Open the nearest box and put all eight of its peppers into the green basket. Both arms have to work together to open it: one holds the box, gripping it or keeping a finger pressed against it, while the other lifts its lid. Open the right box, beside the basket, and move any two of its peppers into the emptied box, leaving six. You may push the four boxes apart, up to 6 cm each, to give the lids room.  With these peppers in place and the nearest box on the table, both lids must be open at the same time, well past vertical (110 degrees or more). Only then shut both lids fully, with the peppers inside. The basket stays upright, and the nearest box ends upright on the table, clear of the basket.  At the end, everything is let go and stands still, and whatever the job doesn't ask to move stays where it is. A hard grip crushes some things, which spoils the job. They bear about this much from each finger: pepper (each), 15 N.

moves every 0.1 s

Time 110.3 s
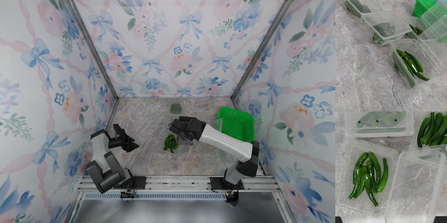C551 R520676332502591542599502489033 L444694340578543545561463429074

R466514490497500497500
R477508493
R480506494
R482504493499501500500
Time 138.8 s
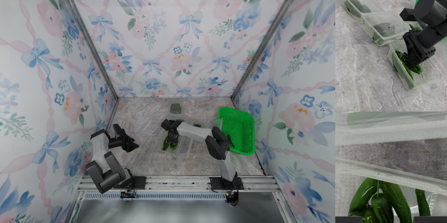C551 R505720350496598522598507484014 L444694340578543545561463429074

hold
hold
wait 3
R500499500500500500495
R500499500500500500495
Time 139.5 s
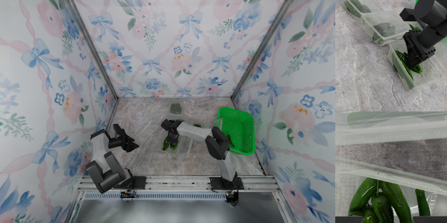C551 R505720350496598522599507484013 L444694340578543545561463429074

R500499500500500500495
hold
hold
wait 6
R501491500
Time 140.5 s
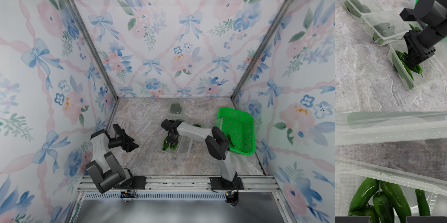C551 R505720350496598522599507484007 L444694340578543545561463429074

R502483499
R502473500
R502465501
R503456501
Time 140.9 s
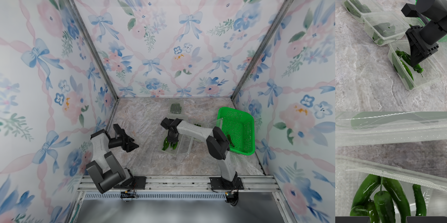C551 R505716350498598520599506484007 L444694340578543545561463429074

R504451499
R505451498
R505451497
R505463497
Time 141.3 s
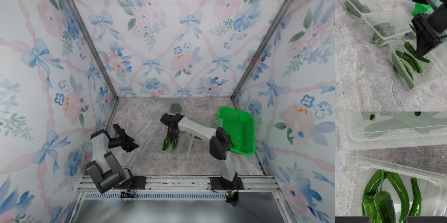C551 R505705351497598521599506484007 L444694340578543545561463429074

R505474496
R506484496
R504486497
R502486499
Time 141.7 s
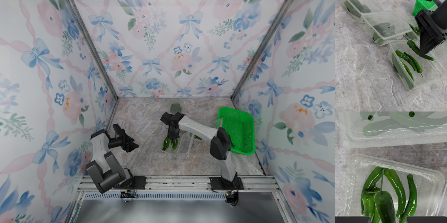C551 R506703350499598520599504484007 L444694340578543545561463429074

R501486500
R500487500502500502500
R500490500
R499495500
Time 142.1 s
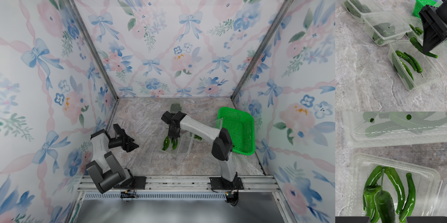C551 R507700350497598521599506484007 L444694340578543545561463429074

hold
hold
hold
hold
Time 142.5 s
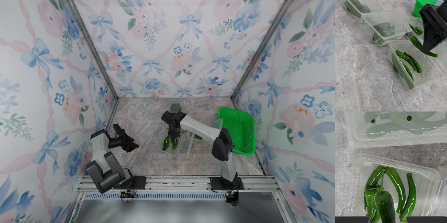C551 R506699350497598521599507484007 L444694340578543545561463429074

R499502500
R500502500
R500502500
R500502500
R500502500
R500502500
R509490507504504501500
R518478515509508503500
R529462524514512505500
R537450531519516506500
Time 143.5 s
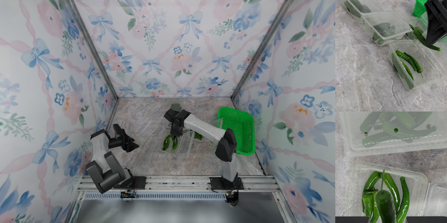C551 R510695352496597525598509481007 L444694340578543545561463429074

R539445535522518507500
R539449535522518506500
R541456534521518505500
R543461534520519504500
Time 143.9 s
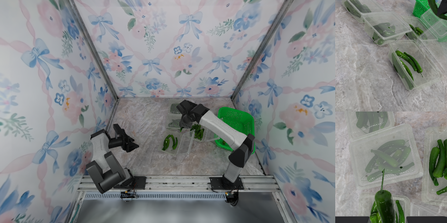C551 R525674363495587548591524467007 L444694340578543545561463429074

R543468530518517504500
R541473527516514503500
R537477523514512503500
R536481522511505501500
